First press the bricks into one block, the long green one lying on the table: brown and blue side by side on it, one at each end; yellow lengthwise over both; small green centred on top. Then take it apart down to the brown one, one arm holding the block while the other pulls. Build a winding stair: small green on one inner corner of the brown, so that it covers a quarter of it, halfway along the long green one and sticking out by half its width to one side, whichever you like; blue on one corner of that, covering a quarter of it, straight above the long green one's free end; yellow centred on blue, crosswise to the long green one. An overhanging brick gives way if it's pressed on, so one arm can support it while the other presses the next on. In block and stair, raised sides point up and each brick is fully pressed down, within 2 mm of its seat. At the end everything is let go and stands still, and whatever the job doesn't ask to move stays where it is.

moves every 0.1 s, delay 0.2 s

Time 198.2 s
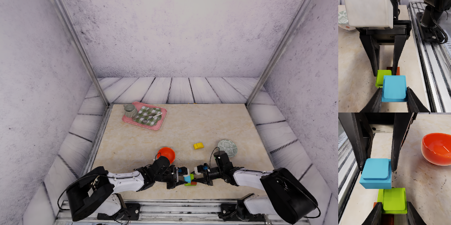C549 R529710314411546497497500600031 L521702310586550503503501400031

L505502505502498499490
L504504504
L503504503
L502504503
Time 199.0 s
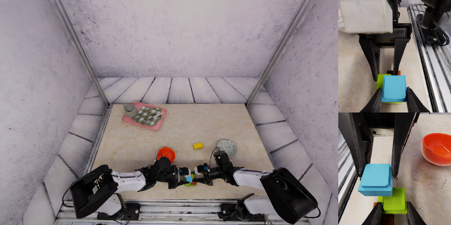C549 R529710314411546497497500600031 L522702310587548504502503400031

L499506502
L499506502
L500505502
L500503502
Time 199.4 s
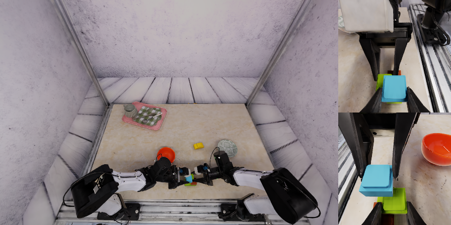C549 R529710314411546497497500600031 L522703311587549504503503400031

hold
hold
hold
hold
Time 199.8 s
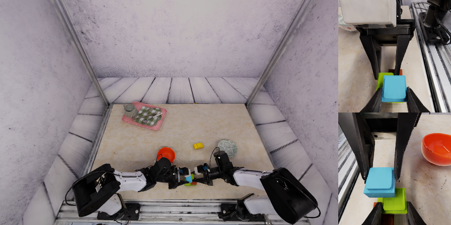C549 R529710314411546497497500600031 L522703311587549505504503400031

hold
L500502499498500501490
L500503499
L500503499
L500502499
hold
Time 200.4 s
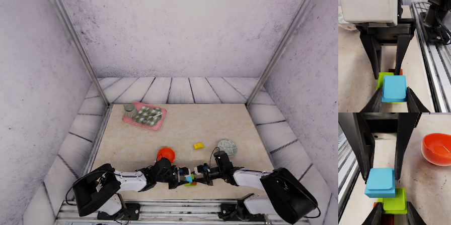C549 R529710314411546497497500600031 L522704311587550505505502400031

hold
L501501499
hold
L500502499
L499503499499500501490
L498506498498500502490
